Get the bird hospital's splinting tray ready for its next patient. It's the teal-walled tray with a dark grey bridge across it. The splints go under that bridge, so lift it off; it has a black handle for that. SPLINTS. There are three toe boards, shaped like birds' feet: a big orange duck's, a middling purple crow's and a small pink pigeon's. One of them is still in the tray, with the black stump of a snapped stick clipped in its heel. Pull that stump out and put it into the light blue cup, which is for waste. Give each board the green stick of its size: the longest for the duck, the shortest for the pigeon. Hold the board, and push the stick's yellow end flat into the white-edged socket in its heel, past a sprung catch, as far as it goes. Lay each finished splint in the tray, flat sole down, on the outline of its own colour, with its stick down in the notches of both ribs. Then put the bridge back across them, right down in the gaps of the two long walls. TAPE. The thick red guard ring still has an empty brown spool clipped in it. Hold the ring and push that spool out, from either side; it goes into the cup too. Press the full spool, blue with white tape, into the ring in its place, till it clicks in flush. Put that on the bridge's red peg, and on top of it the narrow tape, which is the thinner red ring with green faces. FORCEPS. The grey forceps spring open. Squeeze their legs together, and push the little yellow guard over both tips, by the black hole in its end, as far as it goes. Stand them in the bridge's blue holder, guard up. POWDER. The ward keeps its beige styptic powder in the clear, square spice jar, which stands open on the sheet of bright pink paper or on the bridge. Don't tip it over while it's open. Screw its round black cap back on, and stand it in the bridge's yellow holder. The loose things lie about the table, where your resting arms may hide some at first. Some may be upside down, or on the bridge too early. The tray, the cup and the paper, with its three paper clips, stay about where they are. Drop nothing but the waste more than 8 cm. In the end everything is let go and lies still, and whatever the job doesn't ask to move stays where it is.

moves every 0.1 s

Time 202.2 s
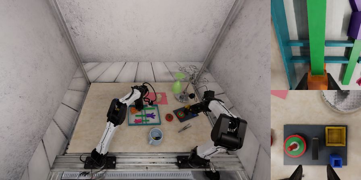C548 R617697374485591540593500537041 L512714385504600501504501400026

L501504498500503500490
L500505497
L499504497
L500503498
hold
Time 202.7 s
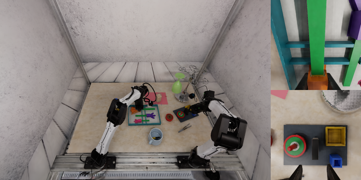C548 R617697374485591540593500537041 L512715385504600501502501400026

hold
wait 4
L500502499
L500503499
L500504499
L500505500499500501490
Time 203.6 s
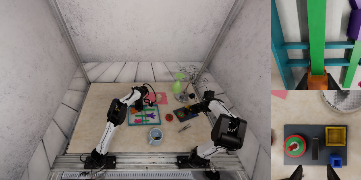C548 R617697374485591540593500537041 L512716384503600500502500400026

L501504501
L501503501
L500504502
L500505503
L501506504
L500506505
L500507504
L500510502
L499512501
L499513500
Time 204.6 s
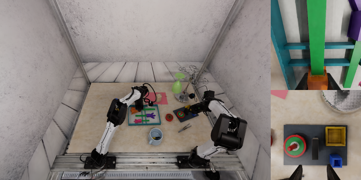C548 R617697374485591540593500537041 L512715385504600501501501400026

L499513500
L499513499
L499512499
L499511499
L499511499
L498511499
L498511499
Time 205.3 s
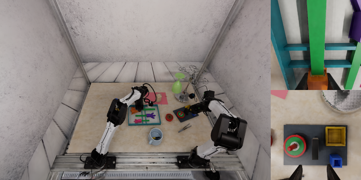C548 R617697374485591540593500537041 L513716385504600501501501400026

L499510499
L499507499
L499503500
L499503500
L499503500
L499503500
L499503500
L500503500
L500503499
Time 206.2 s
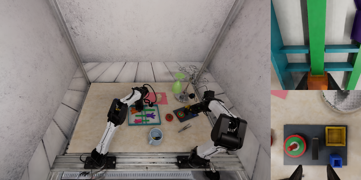C548 R617697374485591540593500537041 L512718385503600501501501400026

L500502499
L500502499
L501502499
R499504502 L501502499499500499514
R499507503 L501502499499500499508
R497517507 L501502499499500499514
R497525510 L501500499500500499505
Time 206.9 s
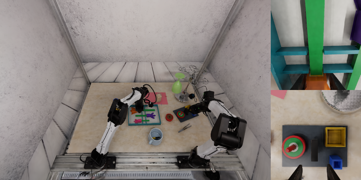C548 R617699374485590540593500537041 L513718384503600500501499400038

R496530513 L501497500
R495529515 L500495501
R496523516 L500485500
R497517514 L500476501
R498510511 L500475501
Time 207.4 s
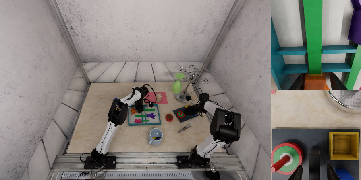C548 R615709377484591538593501537041 L513718384503600499501499400040

R499506508 L500470501
R499504505 L499469500
R499505503 L498469499
R498505502 L498472498
R498506501 L497475498
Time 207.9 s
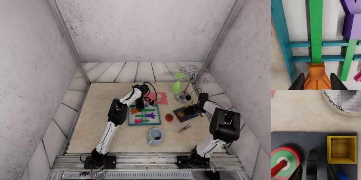C548 R615709379484590541593500536041 L513712385503600499501499400040

R498506501 L497476498
R498505500 L498475499
R498504500 L498475499
R499502500 L498476499
L498480499
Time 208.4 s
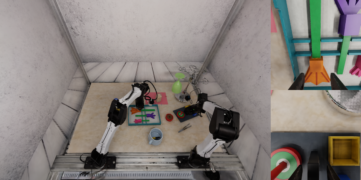C548 R615711379485590540593500536041 L513708385503600499501499400040

L497484499
L498486499
L498486500
R500500500500500501460 L498486500
R500500500500500500460 L498486501
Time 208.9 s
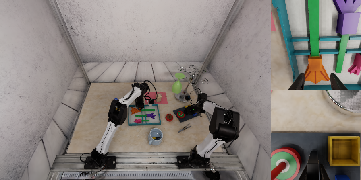C548 R615711379485591540593500536016 L513707384502600498501498400040

R500500500500500500482 L499487501
R500500500500500500487 L499488502
R500500500500500500487 L499490501
R500500500500500500487 L499491501
L500492501
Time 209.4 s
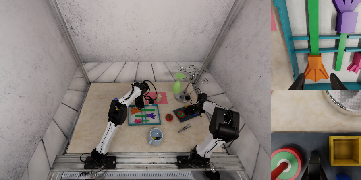C548 R615711379485591540593500536014 L512706384502600498501498400040

L500492501
L500492501
L500493501
L500495501
hold
hold
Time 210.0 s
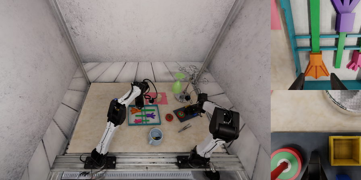C548 R615711379485591540593500536014 L512704384504600500501500400040

L500502500
L500502500
L500502500
L500502500
L500502500
L500502500
L500502500
L500502500
hold
L500502500
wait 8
R500497500 L495499502500498500500
R500494500 L490497504500496500500
R500487500 L477492509501491499520
R499481500 L467488513501487497520
R499479500 L470486511501488497510
R499475500 L471481514503487496519
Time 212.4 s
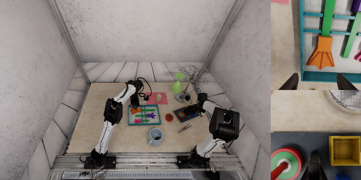C548 R615710379485592537593501536014 L501703389504600500513499401064

R500470502 L472481513504486495519
R500466503503500500490 L471484512503485495510
R500462505505500500490 L468487512503484494500
R501460508506500499490 L465488517504483494500
R501460508507500499490 L466490515503484494500
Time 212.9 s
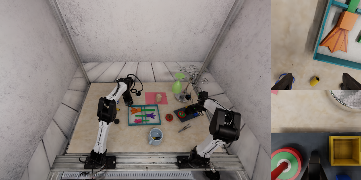C548 R614706377484593534593503536014 L487701394507600503532501405078

R499458506507499499490 L468491517504484494500
R498457503506498500490 L468493516504484494500
R497456502506498500490 L470493515504484495500
R491452498507495500490 L469495516504484494500
R484450492507492500490 L468496517504483494500
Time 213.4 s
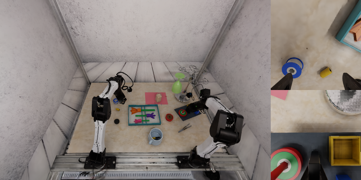C548 R613698376484593534593502537014 L471701400511599507551501414078

R479449489506490500490 L469498516504484494500
R473448488506487500490 L472499515504485495500
R469450487506485501490 L476502514503487495500
R465452483505483502490 L479504513503488496500
R474461487505488502490 L488503510502492496500
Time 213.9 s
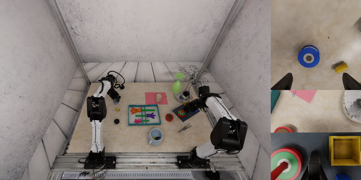C548 R604687370480593532586501552014 L458702405513598513566501425078

R471463488505487503490 L493505507501494497500
R467464488505485503490 L497506505501496497500
R460461487505483503490 L498508505500496498500
R455461488506481503490 L499508503500497498500
R454462488507481504490 L499507502499497498500
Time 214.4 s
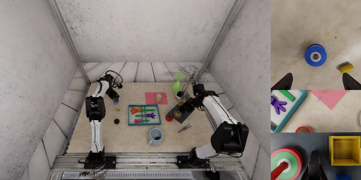C548 R590680366474593526574501567014 L456702407513598515569502428078

R456466489506482504490 L501507501
R455471490505482504490 L502507501
R453474493505482504490 L502507501
R454477494505483505490 L502507501
R454482497504483505490 L502507501
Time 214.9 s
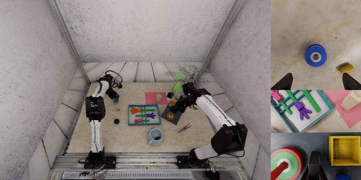C548 R574676362469593521557500582014 L456702407514598515570501428078

R454487500503483505490 L501507501
R454491503503483505490 L501505500
R453494505503483505490 L500502500
R453495508504484505490
R451494510505484506490
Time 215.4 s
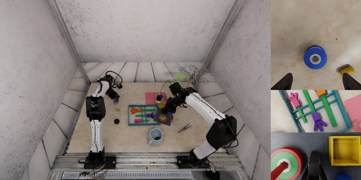C548 R558679362466593512538503592014 L456704407515598514570500429078

R464491510505488506490
R465492511505488507490
R463495512505488507490
R456499514505485507490
R463496510504488507490
